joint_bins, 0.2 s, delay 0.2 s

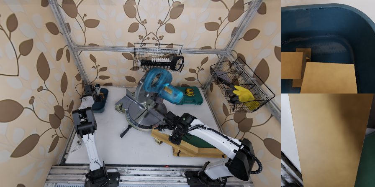R joints 43 86 71 -75 1 -18, 187 -131 133, 0 -1 -100, 88 -48 1, 30. L joints 16 135 108 -25 16 19, 586 427 59, 64 -11 -76, -15 -99 1, 38. Camera -92 96 909, 65 -2 -76, -1 -100 2

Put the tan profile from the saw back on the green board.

105 114 116 125 127 91 24 128 129 127 130 128 128 28
